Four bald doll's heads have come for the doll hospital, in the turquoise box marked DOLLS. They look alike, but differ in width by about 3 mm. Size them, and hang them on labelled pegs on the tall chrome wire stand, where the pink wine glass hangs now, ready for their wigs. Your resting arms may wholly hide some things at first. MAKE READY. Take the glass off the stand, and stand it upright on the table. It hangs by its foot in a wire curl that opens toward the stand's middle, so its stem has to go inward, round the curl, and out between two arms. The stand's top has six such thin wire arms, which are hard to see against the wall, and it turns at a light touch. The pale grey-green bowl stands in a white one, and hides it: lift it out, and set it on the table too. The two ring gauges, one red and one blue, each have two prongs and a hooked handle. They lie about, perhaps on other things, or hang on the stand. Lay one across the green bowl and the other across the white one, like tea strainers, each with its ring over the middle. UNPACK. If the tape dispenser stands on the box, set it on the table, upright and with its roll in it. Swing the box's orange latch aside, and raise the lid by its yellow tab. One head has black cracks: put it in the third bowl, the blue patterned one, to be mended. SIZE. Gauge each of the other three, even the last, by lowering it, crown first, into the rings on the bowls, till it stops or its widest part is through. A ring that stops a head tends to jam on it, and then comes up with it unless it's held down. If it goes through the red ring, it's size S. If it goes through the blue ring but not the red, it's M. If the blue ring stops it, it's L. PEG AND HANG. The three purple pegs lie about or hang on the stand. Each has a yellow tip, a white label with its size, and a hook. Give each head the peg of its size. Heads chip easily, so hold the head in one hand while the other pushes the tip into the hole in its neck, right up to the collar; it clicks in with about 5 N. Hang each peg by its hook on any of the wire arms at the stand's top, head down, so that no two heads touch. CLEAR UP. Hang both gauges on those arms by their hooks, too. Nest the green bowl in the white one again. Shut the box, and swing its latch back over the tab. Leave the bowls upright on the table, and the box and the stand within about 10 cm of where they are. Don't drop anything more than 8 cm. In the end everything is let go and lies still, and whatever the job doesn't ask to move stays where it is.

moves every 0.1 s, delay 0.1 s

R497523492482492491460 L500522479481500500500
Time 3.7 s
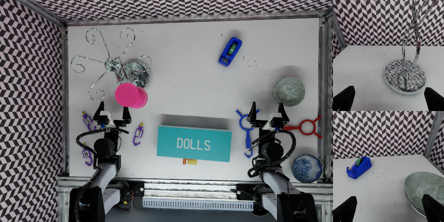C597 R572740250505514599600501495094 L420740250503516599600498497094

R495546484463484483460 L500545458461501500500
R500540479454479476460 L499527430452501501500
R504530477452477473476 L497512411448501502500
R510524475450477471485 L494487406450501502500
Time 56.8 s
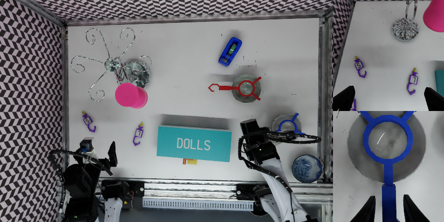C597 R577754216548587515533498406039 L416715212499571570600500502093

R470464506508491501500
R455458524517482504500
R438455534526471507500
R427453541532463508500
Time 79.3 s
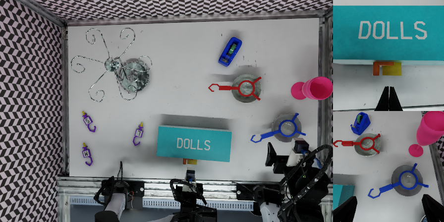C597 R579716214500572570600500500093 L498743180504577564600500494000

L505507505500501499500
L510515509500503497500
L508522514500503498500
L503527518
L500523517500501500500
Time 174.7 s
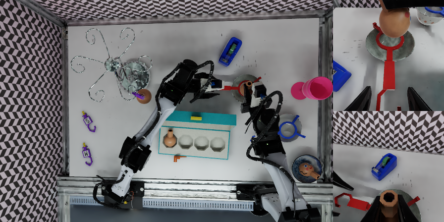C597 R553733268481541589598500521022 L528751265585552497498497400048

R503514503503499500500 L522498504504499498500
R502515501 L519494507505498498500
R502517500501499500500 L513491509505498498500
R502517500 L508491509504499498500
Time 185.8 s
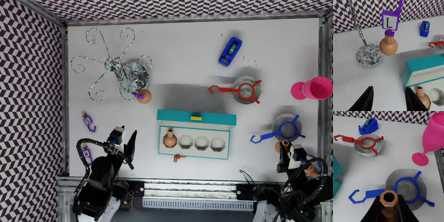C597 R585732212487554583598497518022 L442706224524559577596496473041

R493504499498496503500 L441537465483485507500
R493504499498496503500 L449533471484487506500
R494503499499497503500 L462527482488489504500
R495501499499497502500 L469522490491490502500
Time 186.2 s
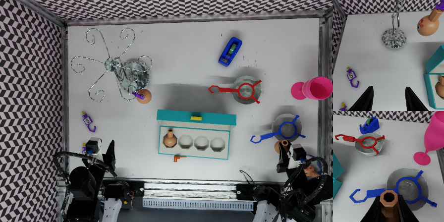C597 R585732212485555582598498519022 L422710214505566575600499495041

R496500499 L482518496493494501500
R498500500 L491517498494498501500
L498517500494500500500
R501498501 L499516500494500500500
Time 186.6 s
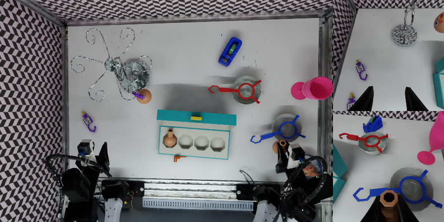C597 R584733212482555581598500522022 L416711212499567574600500501041

R501498501 L498516501494500500500
R501498500 L498517501494500500500
R501498500 L498514500495499500500
R501498500 L498510501497499500500
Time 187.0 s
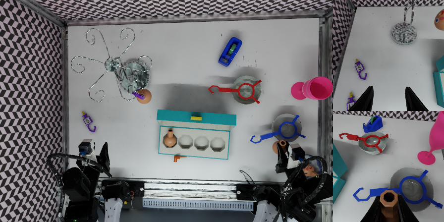C597 R583733212482555581598500522022 L416714211499569572600500501041

R500498501 L499505501
R500498501 L499501501
R501498501
R501498500 L499499501
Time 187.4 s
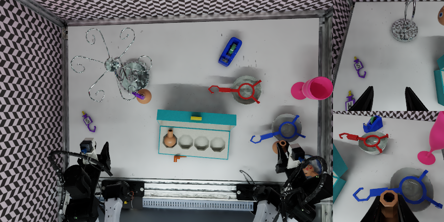C597 R583733212482555581598500522022 L416715211499571571600500501041

R501498500 L499499501
hold
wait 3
R509492514508499499500
R517485528516498498500
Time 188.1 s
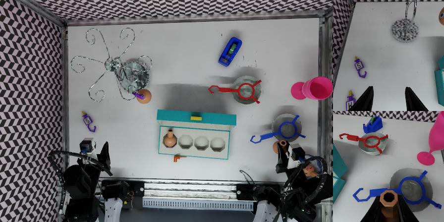C597 R584733212482555582598500522022 L416715211499571571600500501041

R525486537519498499500
R529490538518499500500
R527499533515500501500
R525503530513501500500
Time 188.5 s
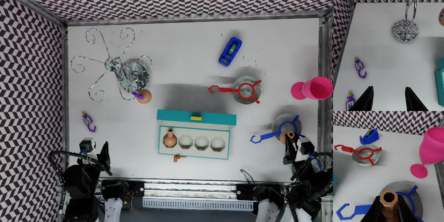C597 R591731222480545587597498523022 L416715212499570571600500502041

R517511519509501500500
R511515510506501499500
R505517503504501499500
R502519500
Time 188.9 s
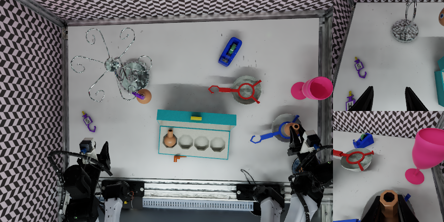C597 R596735228480539590597498523022 L416715212499570571600500502041

R501518499
R501518499
R501517499
R501518499
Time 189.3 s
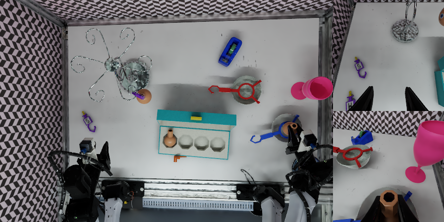C597 R596740228480538590597497523022 L416715212499570571600500502041

R499523496498502503500
R498525495496502504500
R498518495497502504500
R498513496498502503500
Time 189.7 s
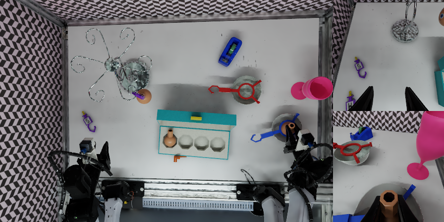C597 R596745228479539590597499523022 L416715212499570571600500502041

R499509496
R499509496
R499509496
R498509496
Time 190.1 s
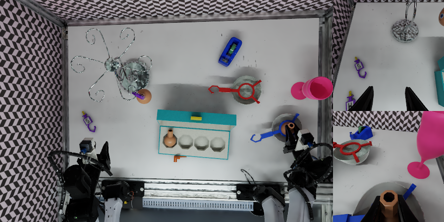C597 R596745228479539590597499523022 L416715212499570571600500502041

R499508497
R500505498
R501502499
hold
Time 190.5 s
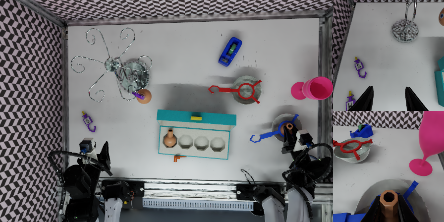C597 R595747227479540589598501522022 L416715212499570571600500502041

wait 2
R499496497497500502500 L496512492493503500510
R496492495495500504500 L492523484486505500510
R496484495495500504500 L476539476476502499506
R497476497496499503500 L466550470470500499500
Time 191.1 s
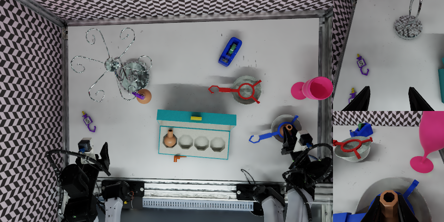C597 R594747226479542589598504521022 L412718210497575566600501503051

R498466499497499502500 L454555467466496499500
R497459498497499502500 L449556466466495499500
R498458499499499500500 L450555466466494498500
R499460500501499498500 L450553466467493498500
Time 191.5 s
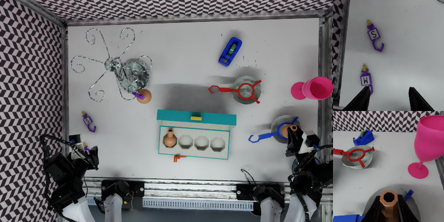C597 R595736226480542589598504520022 L395736201494593536599501515051

R500476501501499498500 L459545470472494497500
R500486501501499498500 L465537475476494497500
R500492501 L477524483484496497500
R501492501 L485515489489497497500
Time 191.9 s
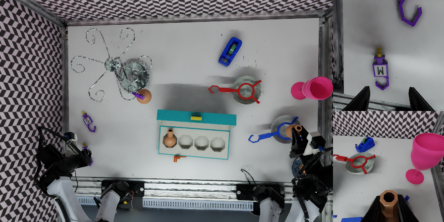C597 R595729227480541589598503521022 L382752192498600506597501524051

R501492501 L492504495495498498500
R501492501 L496499497497499499500
R500492501501499498500 L498497498
R500491501501499498500 L499496498
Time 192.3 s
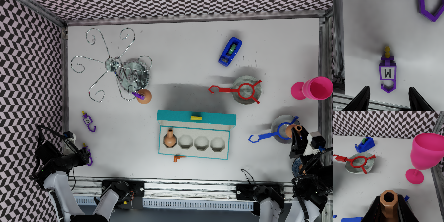C597 R595729227480541589598503520022 L379755191498600501597502526051

R500492501502499498500 L500496498
R500494501 L500497498
R499497500 L501498497
R499497500 L503500496498500497500
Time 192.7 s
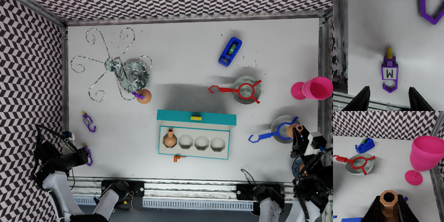C597 R595728227480540589598502521022 L378755191498600501596502526051

R499498500 L503500496
L502499498
L502499499
hold
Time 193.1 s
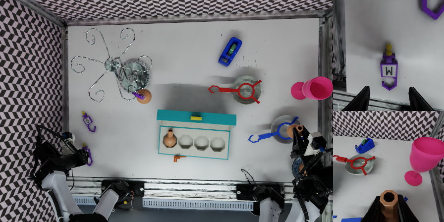C597 R595727227480540590598501521022 L379755190500600499596501526051

hold
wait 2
L495511505503500502500
L491521508505499504500
L492531505504499503500
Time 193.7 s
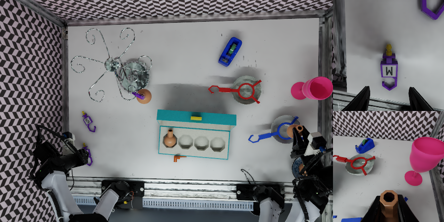C597 R595727227480540590598501521022 L379755191499600500596501526051

L495535501503498501500
L500530498501499499500
L504524497499499498500
L504515499
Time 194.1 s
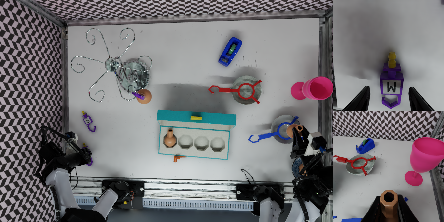C597 R595727227480540590598501521022 L378764190499600500596501528051

L503510499
L502506500
L503505500
L503505499
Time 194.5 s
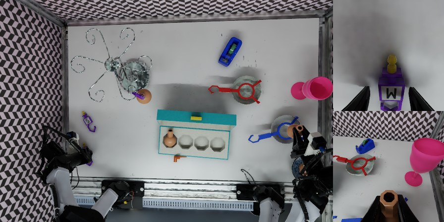C597 R595727227480539590598501521022 L378766190500600500596500528051

L503505499
L503505499
L502503500
L501502500
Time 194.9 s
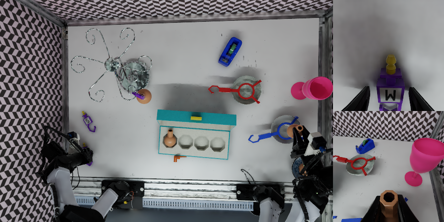C597 R595727227480539590598501521022 L379767189500600499596500528051

hold
L500500500501500500460
L501500500500500500460
L501500500500500500466
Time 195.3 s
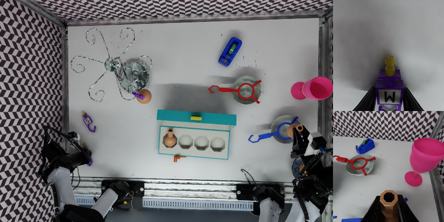C597 R595727227480539590598501521022 L379767189500600500596500528032

L501500500500500500470
L500500499500500500470
L500500499500500500470
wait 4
L505488496498503498490
L509476492497505496490
L507470495498515498490
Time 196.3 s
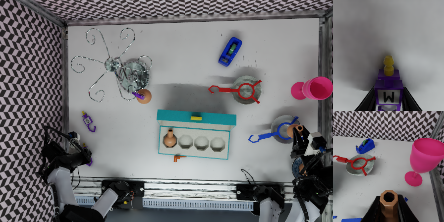C597 R595727227480539590598501521022 L380767189502600499596499527031

L499467502501525501490
L496476508502537502490
L496485509502546503490
L498491508501551502490
